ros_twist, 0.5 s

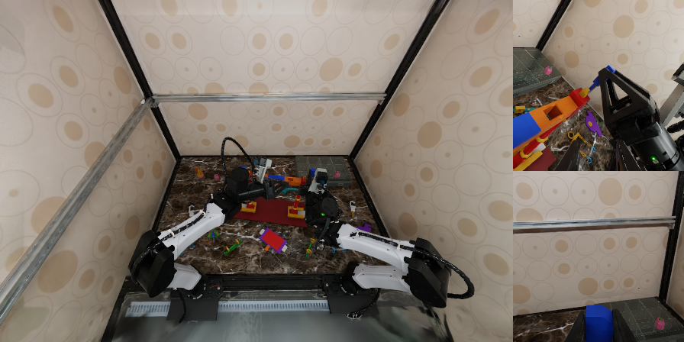R 323 -158 347, 97 -17 16, -17 -98 -3, 19. L 285 -39 334, 31 -95 -10, -71 -30 64, 28. Camera -126 71 897, 65 -2 -76, -2 -100 0

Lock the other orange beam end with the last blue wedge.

right_twist: {linear: {x: 0.001, y: 0.003, z: -0.025}, angular: {x: 0.00, y: -0.01, z: -0.02}}
right_gripper: {position: 0.007}
left_twist: {linear: {x: 0.000, y: 0.000, z: 0.000}, angular: {x: 0.00, y: 0.00, z: 0.00}}
left_gripper: {position: 0.029}
